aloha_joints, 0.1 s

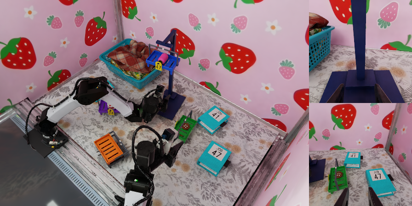R joints 28 24 20 -7 33 6, 252 -274 228, 98 -9 -17, -10 -100 0, 29. L joints -44 144 88 42 -55 -9, 519 3 72, 97 20 -13, 20 -98 -3, 45. Camera -173 -534 1025, 49 43 -76, 65 -76 -1
[-0.773, 2.506, 1.533, 0.738, -0.951, -0.156, 0.47, 0.497, 0.417, 0.342, -0.123, 0.578, 0.102, 0.31]

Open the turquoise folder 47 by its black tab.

[-0.754, 2.553, 1.596, 0.728, -0.948, -0.167, 0.47, 0.497, 0.417, 0.342, -0.123, 0.578, 0.102, 0.32]
